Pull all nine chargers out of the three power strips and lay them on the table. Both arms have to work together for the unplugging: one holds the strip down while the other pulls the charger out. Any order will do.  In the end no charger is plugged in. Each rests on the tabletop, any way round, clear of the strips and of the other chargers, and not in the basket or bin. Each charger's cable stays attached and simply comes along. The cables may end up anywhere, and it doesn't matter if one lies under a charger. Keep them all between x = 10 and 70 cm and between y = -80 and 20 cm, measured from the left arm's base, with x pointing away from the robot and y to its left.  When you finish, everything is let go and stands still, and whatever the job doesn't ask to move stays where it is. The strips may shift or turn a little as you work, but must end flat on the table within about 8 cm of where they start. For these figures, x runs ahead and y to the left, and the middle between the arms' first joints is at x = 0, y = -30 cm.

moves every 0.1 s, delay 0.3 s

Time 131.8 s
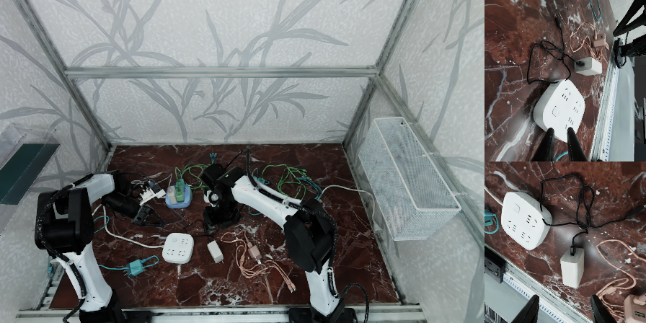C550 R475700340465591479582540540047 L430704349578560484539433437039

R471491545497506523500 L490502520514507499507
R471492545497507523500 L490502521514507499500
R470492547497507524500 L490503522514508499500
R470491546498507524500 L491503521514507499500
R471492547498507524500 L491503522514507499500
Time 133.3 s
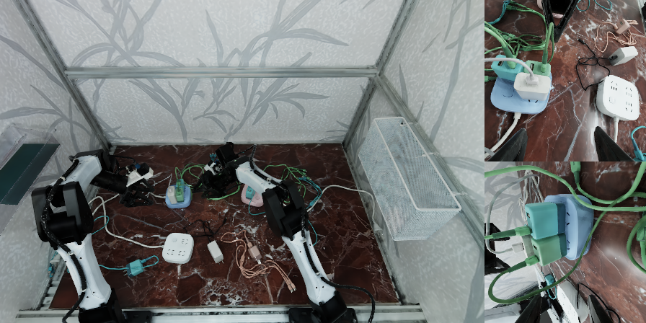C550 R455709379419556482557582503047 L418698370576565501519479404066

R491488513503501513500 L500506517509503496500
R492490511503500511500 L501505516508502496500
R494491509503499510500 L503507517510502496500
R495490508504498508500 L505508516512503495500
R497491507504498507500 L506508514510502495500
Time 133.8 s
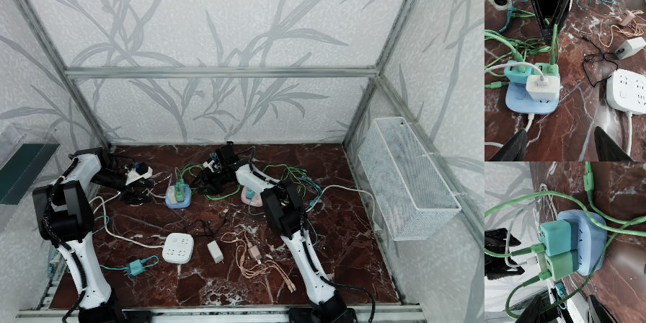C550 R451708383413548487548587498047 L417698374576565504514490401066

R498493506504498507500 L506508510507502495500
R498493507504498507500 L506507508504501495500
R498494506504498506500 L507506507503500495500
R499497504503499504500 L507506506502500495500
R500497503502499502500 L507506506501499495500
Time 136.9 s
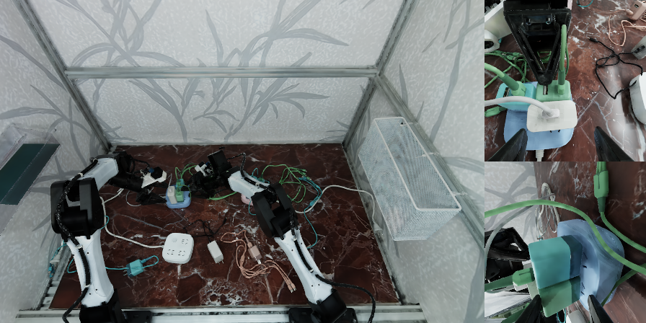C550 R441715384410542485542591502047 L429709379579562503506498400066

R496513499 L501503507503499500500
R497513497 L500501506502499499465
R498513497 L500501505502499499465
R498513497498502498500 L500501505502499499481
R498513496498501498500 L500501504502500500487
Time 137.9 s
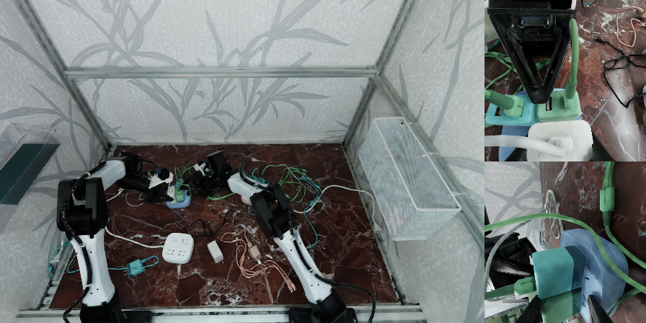C550 R440715386409540488539592505047 L432712381579562505507498400045

R510535491490503488500 L500497503
R515546488487505484500 L500495503
R518554485484505481500 L500493503
R519556485483506481500 L500493503
R518555485484505481500 L500491503
R518555485484505481500 L500489503
R518554485484505481500 L500487503
R518555485484505482500 L500484503
R518554486484505482500 L500481503
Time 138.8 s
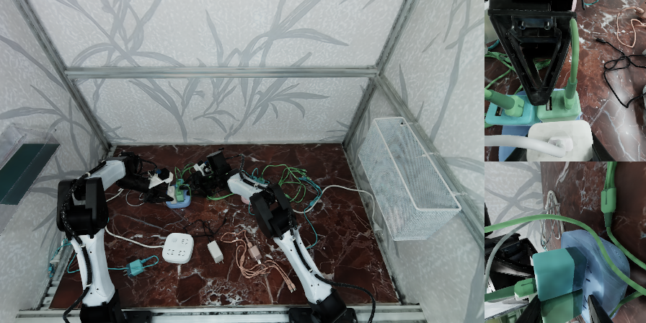C550 R440715386409539488539592504047 L432712381579562505507498400045

R518554486484505482500 L500477503
R518555485484505482500 L500473503
R518554485484505482500 L500470503
R518555485484505482500 L500468503
R518555485484505482500 L500466503
R519554486484505482500 L500463503502500498490
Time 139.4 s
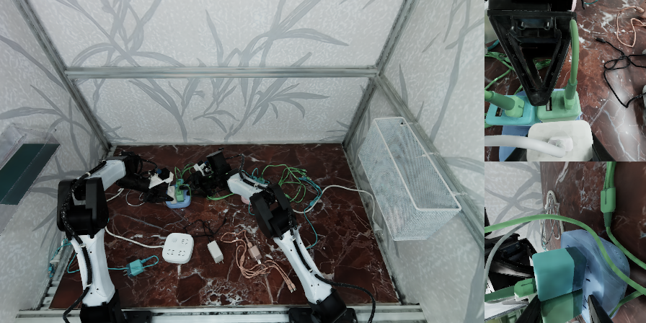C550 R440715386409539488539592504047 L432711381578562504507498400045

R519555486484505482500 L501461503503500498490
R519555486484505482500 L502460503503500497490
R520554486485505482500 L502463503503500497490
R520554486484505482500 L502468502504500497490
R520554486484505482500 L502471502504500497490
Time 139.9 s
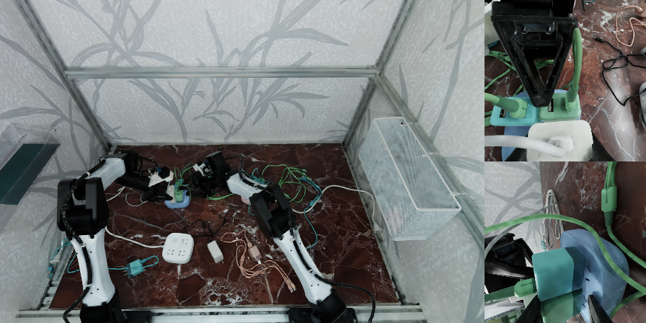C550 R439715386409540488539592504047 L432709381577564503507496400045

R520554486484505482500 L502472502504500497490
R520555486484505482500 L502472501504500497490
R520554486484505482500 L502472502504500497490
R520555486484505482500 L502474501504500497490
R520554486484505482500 L502479501504500498490
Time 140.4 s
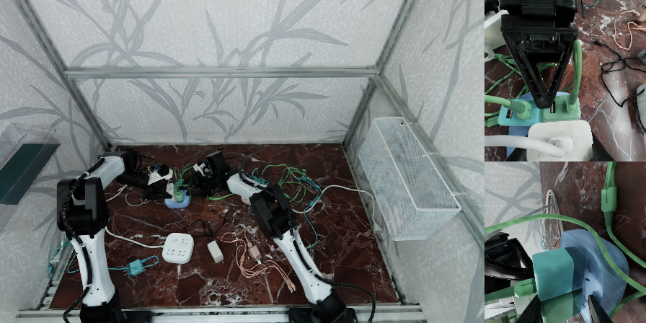C550 R439715386409540488539592504047 L432707381577564503507496400045

R519554486485505482500 L502487500
R519554486485505482500 L502496500
R520555486484505482500 L501502500
R520555486484505482500 L499506499
R519555486484505482500 L499507499
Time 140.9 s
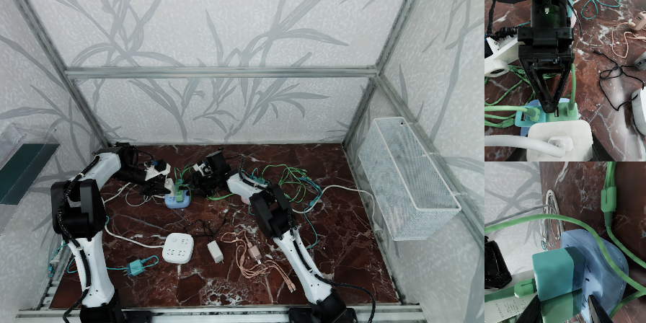C550 R439715386409540488539592504047 L432700382579561506507501400045

R519554486485505482500 L499507499
R520554486484505482500 L499507499
R520555486484505482500 L498507499
R520554486484505482500 L498507499
R519554486485505482500 L498506499
R519554486485505482500 L498506499
R519555486484505482500 L498506499
R519554486484505482500 L498506499
R519554486484505482500 L499505499
R520554486485505482500 L499505499
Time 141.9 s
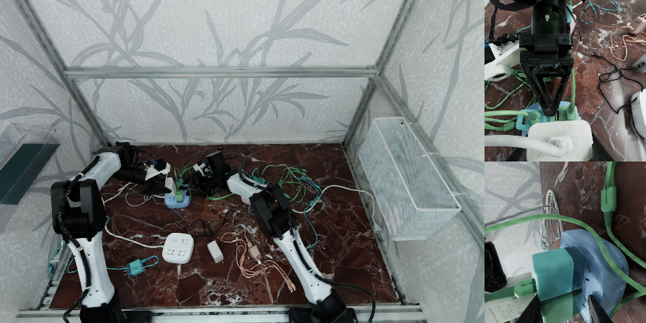C550 R439715386409540488539592504047 L433699382579560506507501400045

R519554486484505482500 L500504499
R519555486484505482500 L500504499
R520555486484505482500 L500503499
R519555486484505482500 L500503500
R519555486484505482500
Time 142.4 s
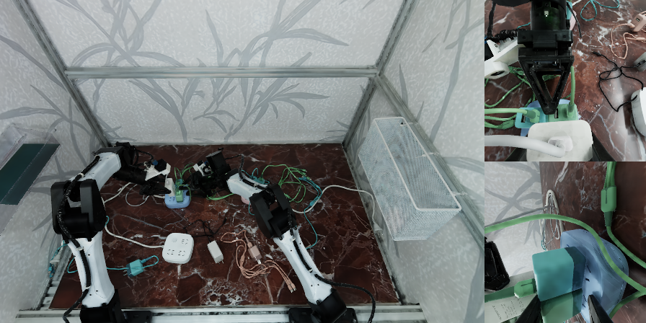C550 R439715386409540488539592504047 L432700382579562506507501400045

R520555486484505482500
R520554486485505482500 L496501500498497503490
R519554486485505482500 L493500500496494507490
R519554486484505482500 L483501499493490512490
R520555486484505482500 L474500499492487517490
R520555486484505482500 L467497499492485520490
R519554486485505482500 L463493499493483521490
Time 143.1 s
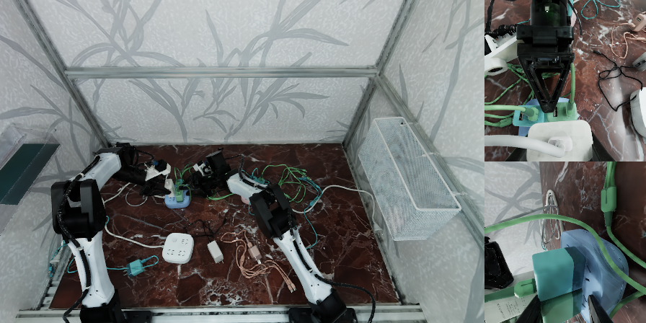C550 R439715386409540488539592504047 L432701381577564506509498400045

R519555486485505482500 L458491499494482522490
R520555486484505482500 L455491499494481522490
R520554486484505482500 L456493498493481522490
R520555486484505482500 L457496497492481523490
R520555486485505482500 L457496497492482523490
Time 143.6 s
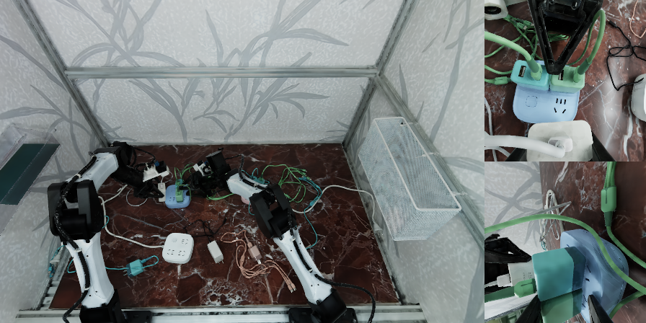C550 R439715386409540488539592504047 L421706380558582507527489404045

R519554486485505482500 L456495498493482523490
R519555486484505482500 L455495500494481523490
R520554486484505482500 L454498501494481524490
R516545488487504485500 L455502501494481524490
R513535491490503488500 L456506501493481524490
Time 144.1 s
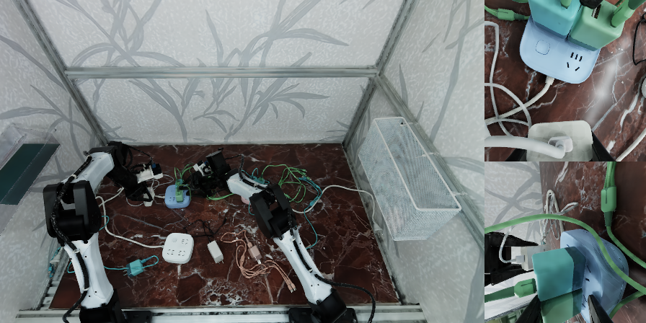C550 R439715386409540488539592504047 L410710378537593503545485412045

R510526493492503491500 L457512500492481524490
R507519495494502493500 L459514499492481523490
R507518495494502493500 L467507500495485519490
R505512496496501495500 L472504501497487515490
R503507498497501497500 L477502503499490513490
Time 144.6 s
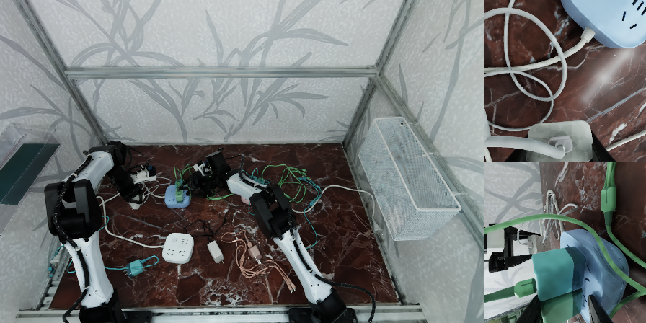C550 R439715386409540489539592504047 L397716377510599496565490425045

R502503498498501498500 L480503504499491511490
R501500499499500499500 L481503504500493510490
R501500499 L485500505501494508490
R502497500 L486501504501495506490
R503495500 L488503504501496505490
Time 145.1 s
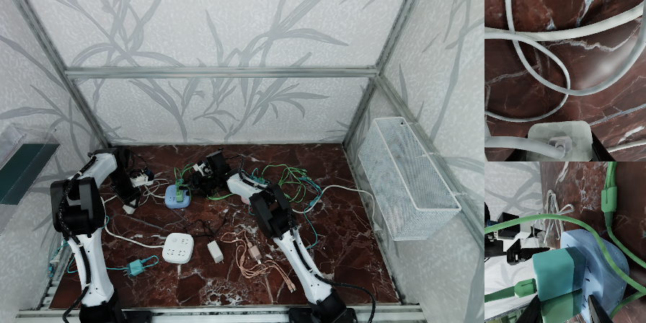C550 R439715386409539489539592504047 L392720376499600490572494431045

R504494500 L488504504501497505490
R505491500 L488504504501497505526
R505488500 L489504504501497505526
R506488500 L489503503501497504519
R506488500 L490499502501497504500
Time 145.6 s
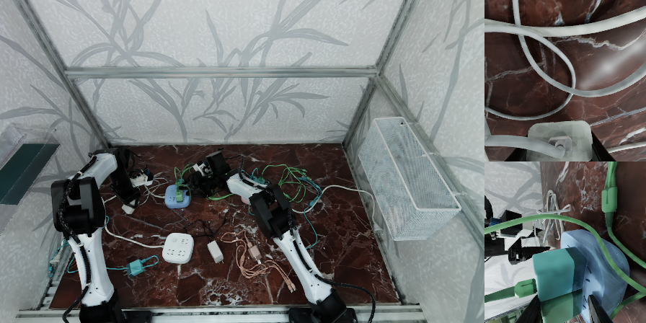C550 R439715386409539489539592504047 L391721376497599490574495433048

R506488500 L491498502501497504500
R506488500 L492497501501498503500
R505488500 L494498501
R505488500 L496498501
R504489500 L499498501
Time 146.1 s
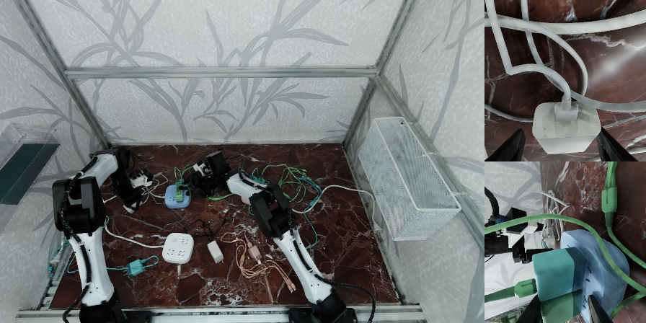C550 R439715386409540489539592504047 L390722377494599490575498434070

R503489501 L500498501
R501489502 L501498501
R500490503502500502500 L501498501
R499490503502500503500 L501498501
R498490502502500503500 L501498501
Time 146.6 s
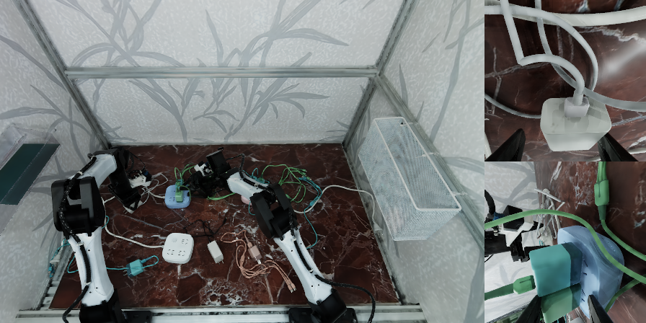C550 R441715385410543488543590501047 L388722377493599490576499435070

R498490502503499503500 L501498501
R498490502502499503500 L501498501
R498491502502500503500 L501498501
R498491502502499503500 L501498501
R498491502502499503500 L501498501
R498493501 L501498501
R499495501 L501498501
R499496501 L501498501
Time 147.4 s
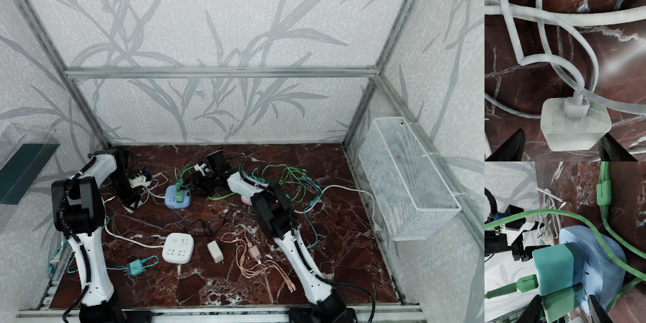C550 R440714385410542488542591501047 L388722377493599490576499435070

R499497501 L500498501
L500498501
L500498501
L501498501
L501498501
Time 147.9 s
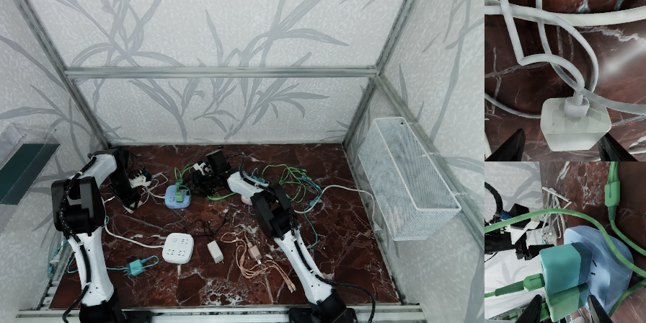C550 R440713385409541488541591503047 L388722377493599490576499435070

hold
R503498501 L500496501501498497500
R506498501501501499500 L501494501501495495500
R515496502505503495500 L502487501501492490500
R523495502509506490500 L502481499501488487500
R529499501513509485500 L505475498500485484500
R533503502516511481500 L509473497499484483500
R534508500517512478500 L515471497498484482500
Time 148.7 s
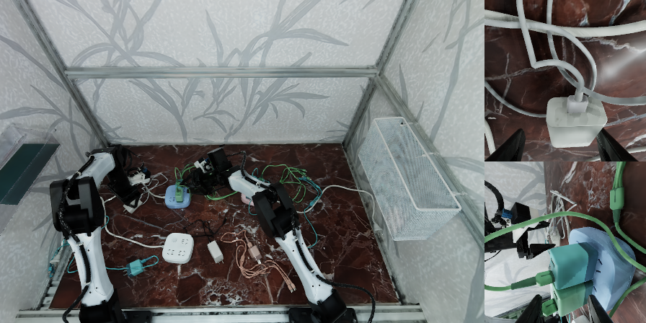C550 R442708386409541491541591505047 L389719379500600493578496438070

R535512498517513477500 L520472497497485481500
R530514491517514476500 L524475497495485480500
R525514485518514475500 L527479497494484479500
R510514479519514475500 L531487497493484479460
R498512476520513476500 L534495497491484478460
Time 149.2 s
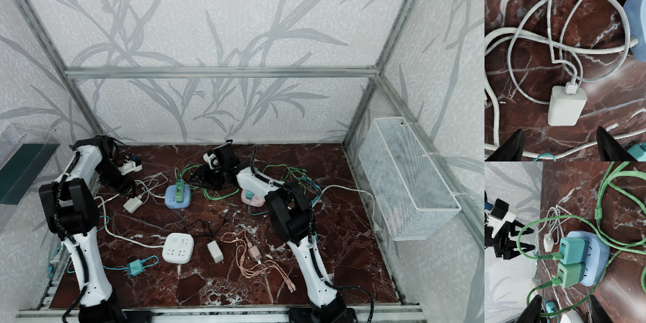C550 R454701386419557514558580517047 L391706382519598499586483452070

R491514478520513477500 L536501499490484478460
R492517482520515477500 L538504503490485478469
R493519487521517477500 L539509504490485478478
R494519489521517476500 L542512505490486478500
R493518490521518476500 L543515505490486478500
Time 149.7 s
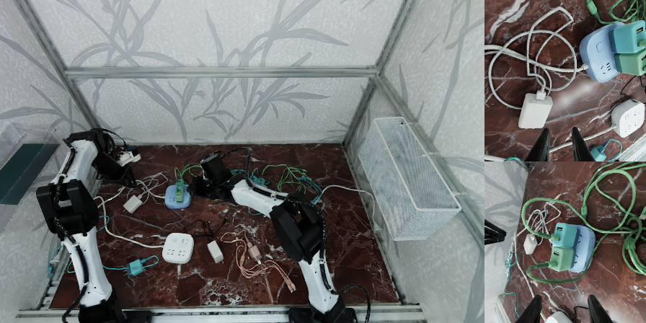C550 R452699375436568536577559525047 L400698383539592503587464468002

R492518491521518477500 L542519504489486477500
R491521496520518477500 L538521504489487478500
R493529499518518477500 L534520505490488480500
R500537501514517478500 L529519505492490482500
R507539504512516478500 L525520503492491484500
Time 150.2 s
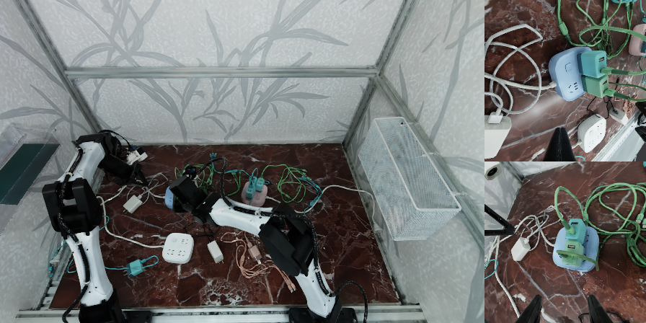C550 R442696368455565561589537527047 L413700385558581503581443485000

R509536507510514480500 L521519502492493485500
R508532508509512482500 L518517502493494487500
R507531506509511483500 L517516502494495488500
R507532503508509484500 L516518499493495488500
R507533502508509482500 L516518498492495488500
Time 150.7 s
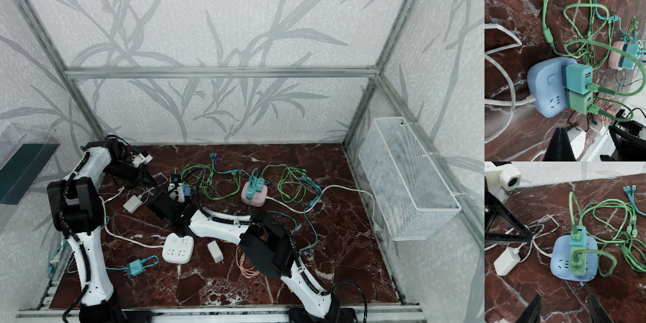C550 R438700369472560575596520520047 L419702387569572507573432495000

R509534503509510480500 L515517498492495488500
R510532503508509482500 L513515498493496489500
R512531500506507484500 L511515498494498491500
R513529498503505486500 L509514497495499493500
R511527497502504487500 L508515497495499494500
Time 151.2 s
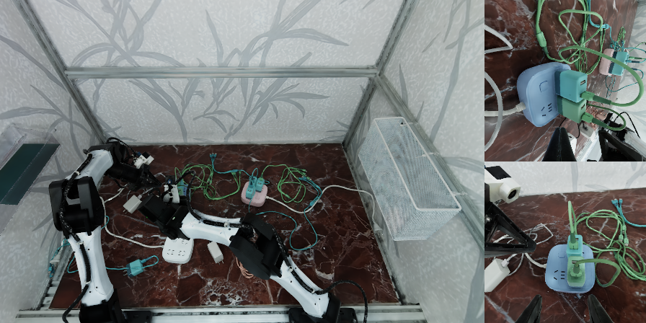C550 R436702372482554582598511514047 L422703388574567509567426502000

R509528496502503488500 L508515496495499494500
R509528496501503488500 L507515495495500495500
R508526496501503490500 L506513496495500496500
R507519497500502492500 L504508498497500497500
R505507499501502496500 L503502498
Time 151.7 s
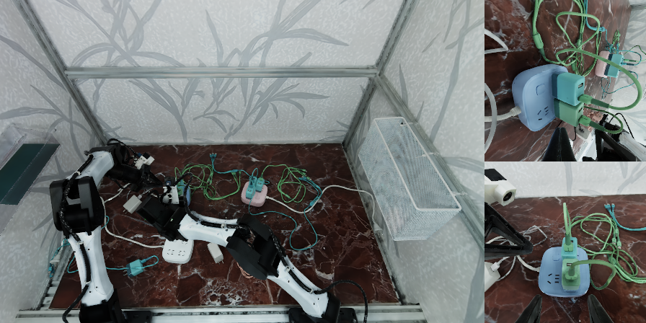C550 R438703372487553584599506512047 L423704388576564509564423503000

R503499501
R501497501
R500498500 L500498500
L499498500
L499498500
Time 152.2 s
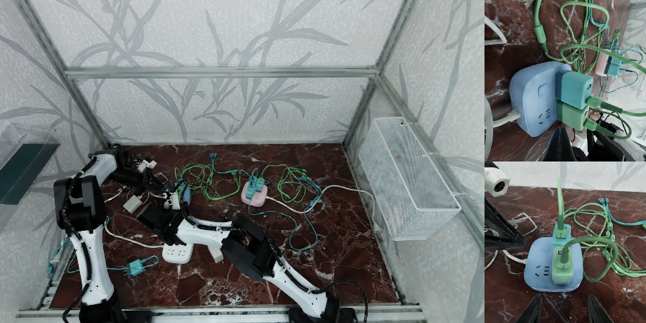C550 R440709372493553585600498509047 L424708387578562507561421506000

L499498500
hold
L500498500
L499498500
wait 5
L499498501
hold
L499498501
R498501503
R498503506
R496509515
R494514524
R493521532
R496526536
R499524531 L502502501501501501500
R499517523 L504505501501502501500
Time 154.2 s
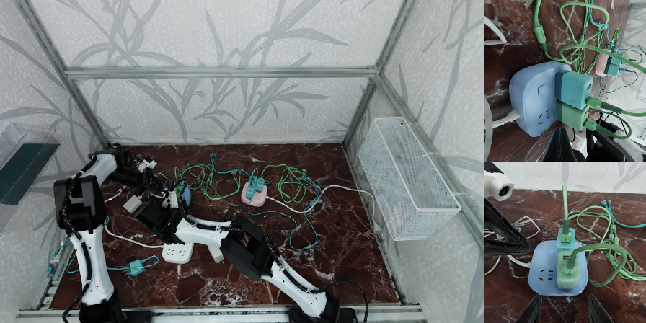C550 R437710375492552585600499510047 L424707387578562507561421506000

R498509513 L510513501501503501500
R497504508 L515522501500505501500
R496504506500499501464 L520530500500505501500
R497504506500499501464 L521538499498504500500
R498505506500499501481 L515540498496502500500
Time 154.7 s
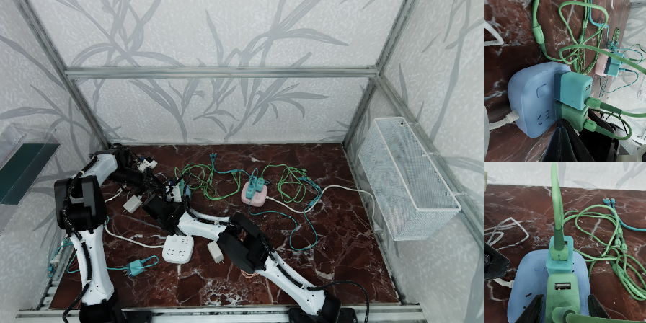C550 R438716382494553585600498509047 L426708387578562506562421504000

R499505505500499500486 L510538497495500500500
R499505505500499500486 L505536497495499500500
R498505503500499500486 L503536497495499500500
R499505502 L503532497495499500500
R500505501 L503529495494499500500
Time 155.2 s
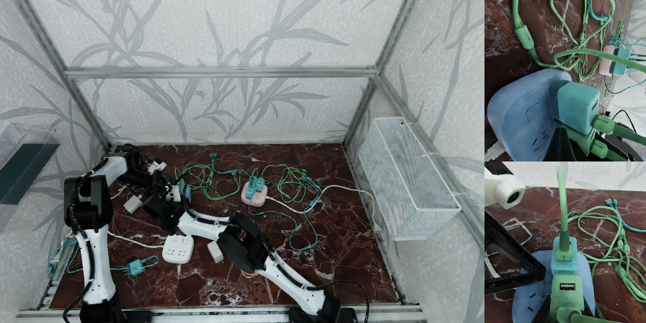C550 R437715383493553585600498510026 L431713388578562505562422499000

R501503500 L498535489491500505500
R501501500 L493544484488501510500
R501499500 L489553479485501514500
R502497500 L487556475484502516500
R502497499 L487554476484502516500
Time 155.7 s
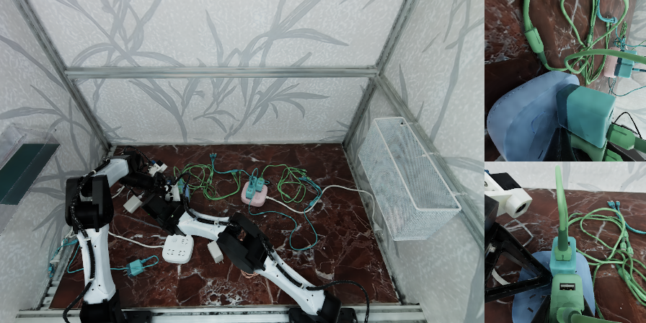C550 R437715383492552585599499510026 L431718388577564505564423499000

R502495499 L488553476485502515500
R502493499 L488553476485502515500
R502491499 L488553477485501514500
R502488499 L488553477485501514500
R502485499 L488553476485501514500
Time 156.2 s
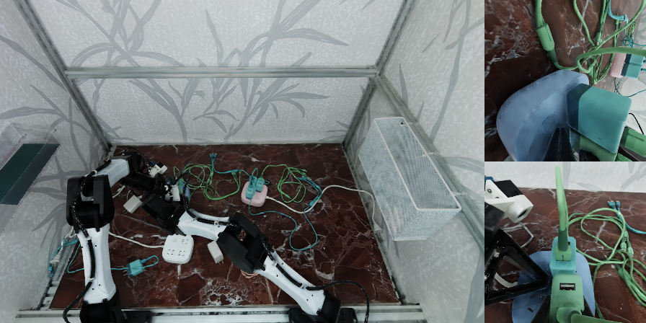C550 R437715383492552585599499510026 L431718388576565504565424500000

R502482499 L488553476485501514500
R502477499 L488553476485502514500
R503474500 L488553476485502514500
R503472500 L488553477485502514500
R504470501502503500490 L488553477485502514500
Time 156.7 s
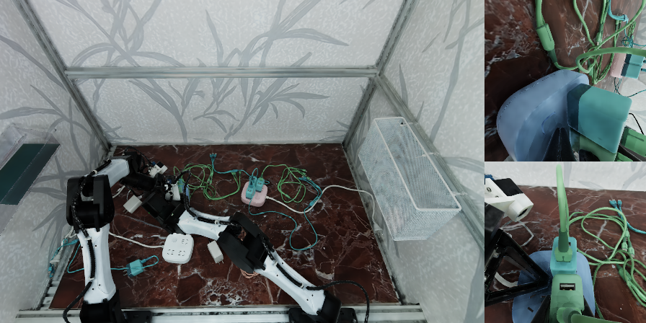C550 R437715384491554583599499512026 L431718388576565504565424500000

R504467502503503501490 L488553478486501514500
R504464502504504501490 L488553478486501514500
R504463503505504502490 L487553478486501514500
R504463503505504502490 L487553479486501514500
R504463503506504503490 L487553479487501514500
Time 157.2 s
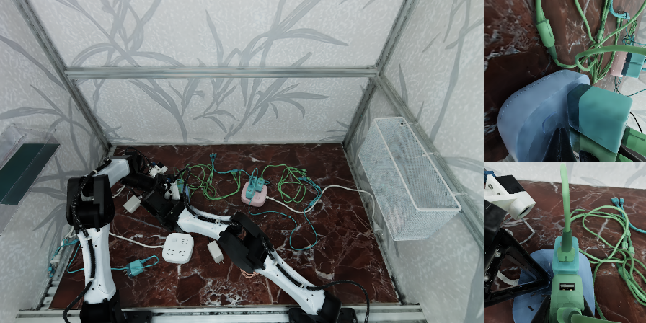C550 R437715383491557582599497513026 L431718387576565503565424501000

R504464503506504503490 L487553479487501514500
R503464503506504503490 L487554479487501514500
R504464504506504503490 L487554479487501514500
R504464504506504503490 L487553479487501514500
R503465504506504503490 L487553479487501514500
R503465503506504503490 L487553479487501514500
R503466504506504503490 L486554480487501514500
R502468504506503504490 L486554480487501514500
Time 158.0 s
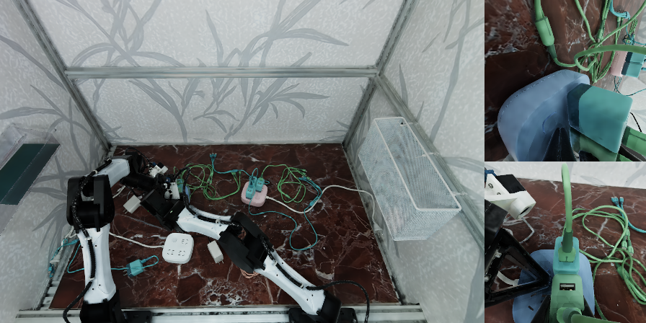C550 R437715383492558581599496513026 L431718387576565502565424501000

R501479503504502503490 L485553480487501513500
R500502501 L485553480487501513500
R498525499496498498490 L486553480487501513500
R498537496493497496490 L486553479487501513500
R498537496493497496490 L486553480487501513500
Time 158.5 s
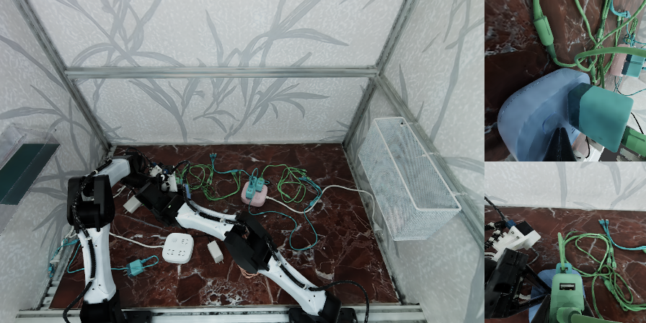C550 R437696384493548587600501507026 L431718387575566502566424501000

R498536496494497496490 L486553480487501514500
R499532496494497496490 L486553479487501513500
R500524497496498497490 L486553480487501513500
R499510499 L486553480487501514500
R500505499 L486553480487501513500
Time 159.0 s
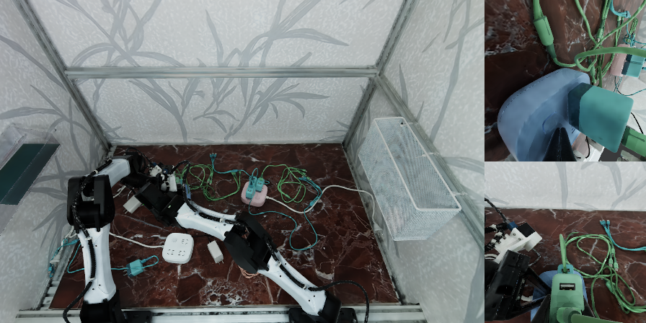C550 R437703384493551585600499509026 L431718387575566502566424501000

R500505499 L486553480487501513500
R500505499 L486553480487501513500
R500505499 L486553480487501513500
R500505499 L485553480487501514500
R500504499 L486553480487501513500
R501503496496496497490 L486553480487501513500
R502503493493493495490 L486553480487501513500
R509503486488488491490 L486553480487501513500
R516504479484484488490 L486553480487501513500
R524506474480480486490 L486553480487501513500
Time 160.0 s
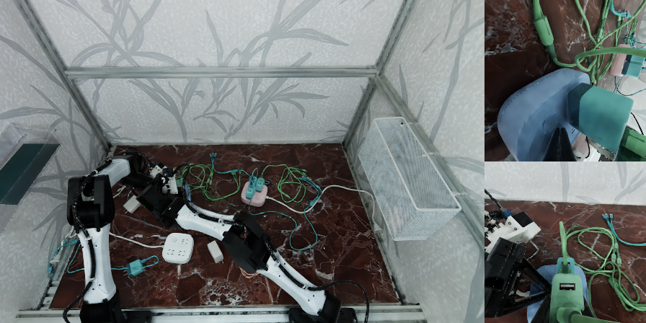C550 R437704384492552585600499510026 L431718387575566502566424501000

R528501474481480485490 L486553480487501514500
R526482479484480490490 L486553480487501513500
R530485480484480489490 L486553480487501513500
R529484483486480490490 L485553480487501514500
R526477484487479492490 L486553480487501513500
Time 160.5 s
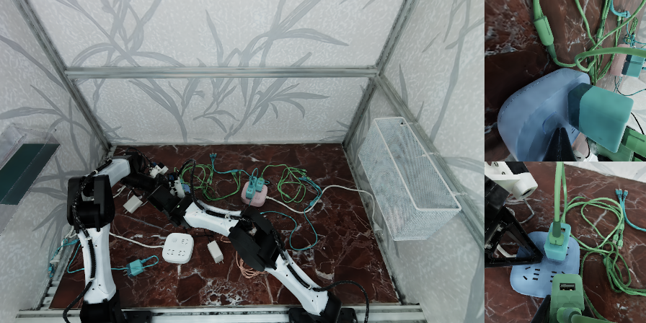C550 R444712377486571570595490529026 L431718387575566502566424501000

R523471486488479494490 L486553480487501513500
R524470487489479494490 L486553480487501513500
R525474487488479494490 L485553480487501514500
R527479486488478492490 L486553480487501513500
R528482485487478492490 L486553480487501513500
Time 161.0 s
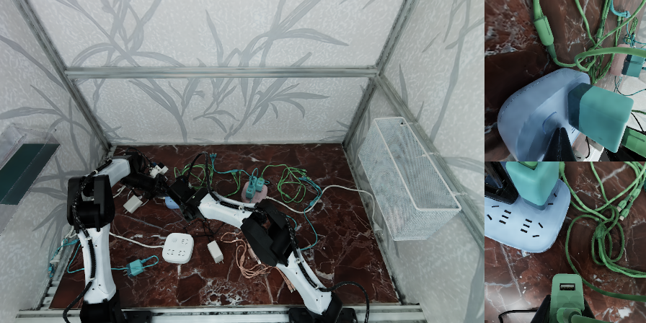C550 R457718370486588546585486551026 L431718387575566502566424501000

R528483484487478492490 L486553480487501513500
R528484485487478492490 L485553480487501514500
R527484486487477492490 L485553480487501513500
R527488486487478491490 L486553480487501513500
R525492487487479491490 L486553480487501513500
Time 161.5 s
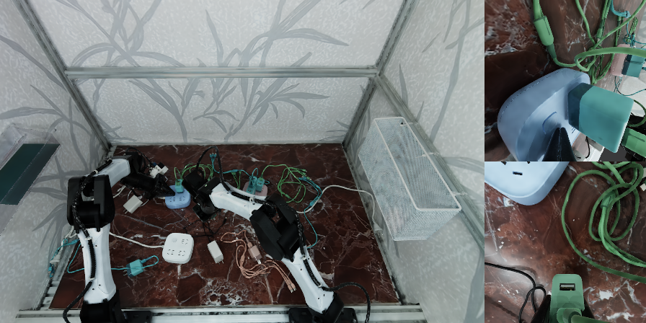C550 R470721366489597522569491572026 L431718387575566502566424501000

R518494490490482493490 L486553479487501513500
R513499491492485494490 L485553480487501514500
R510500491494488495490 L486553480487501513500
R510501492494491496490 L486553480487501513500
R511504492494492495490 L486553480487501513500
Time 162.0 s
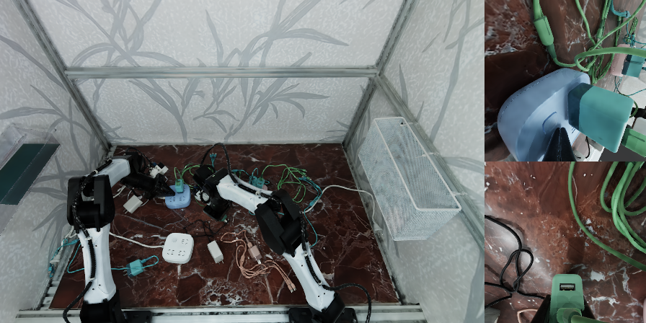C550 R478722363495600507554497584026 L431718387575566502566424501000

R512506492494493495490 L486553480487501513500
R512506492495494494490 L486553480487501513500
R512509492495496494490 L486553480487501513500
R512512492496497494490 L486553480487501513500
R512513492496497494490 L486553480487501513500
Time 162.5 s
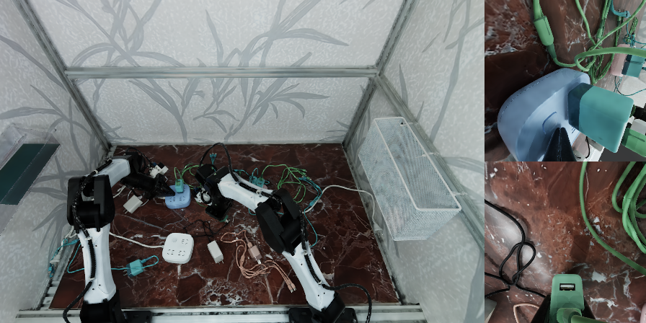C550 R479722363494600503547500588026 L431718387575566502566424501000

R512512491496497494525 L486553480487501513500
R512512491496497494525 L486553480487501514500
R512511492496498494519 L486553480487501513500
R507500497498498496500 L486553480487501513500
R505493499500498498500 L486553480487501513500
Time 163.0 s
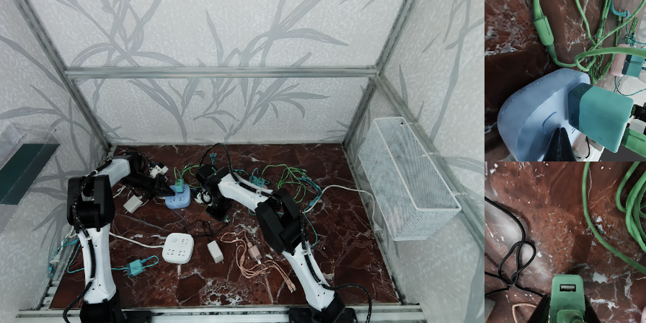C550 R480725361497600500546501589049 L431718387575566502566424501000

R503492500 L486553480487501514500
R502492502 L486553480487501514500
R500492502 L486553480487501513500
R499492503 L486553480487501513500
R498493503 L486553480487501514500
